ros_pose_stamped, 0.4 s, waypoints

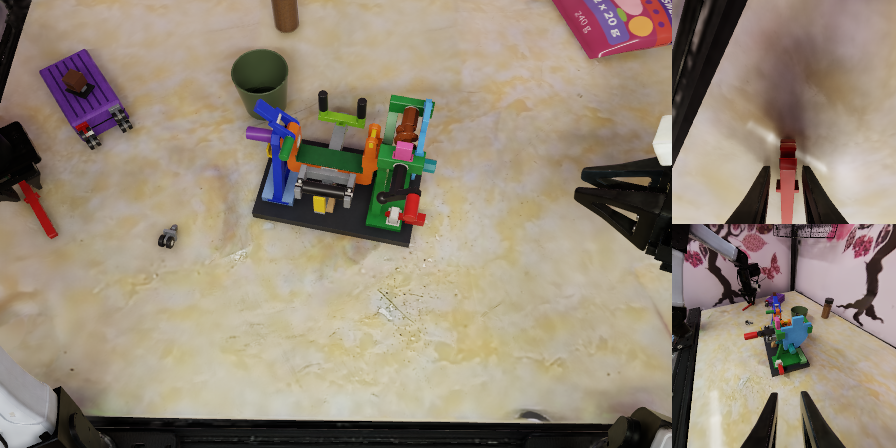R 251 -233 234, 44 85 -30, 89 -47 0, 22. L 360 464 20, 3 5 -100, 58 -81 -2, 29. Camera -2 12 712, 41 1 -91, 1 -100 -1
right_pose: {position: {x: 0.2507, y: -0.2327, z: 0.2337}, orientation: {x: -0.690, y: -0.415, z: -0.507, w: 0.308}}
right_gripper: {position: 0.0218}
left_pose: {position: {x: 0.3601, y: 0.4642, z: 0.0203}, orientation: {x: -0.952, y: -0.305, z: -0.020, w: 0.020}}
left_gripper: {position: 0.0288}

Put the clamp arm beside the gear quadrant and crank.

right_pose: {position: {x: 0.2507, y: -0.2326, z: 0.2338}, orientation: {x: -0.689, y: -0.415, z: -0.507, w: 0.308}}
right_gripper: {position: 0.0217}
left_pose: {position: {x: 0.3613, y: 0.4647, z: 0.0211}, orientation: {x: -0.952, y: -0.305, z: -0.023, w: 0.020}}
left_gripper: {position: 0.0000}
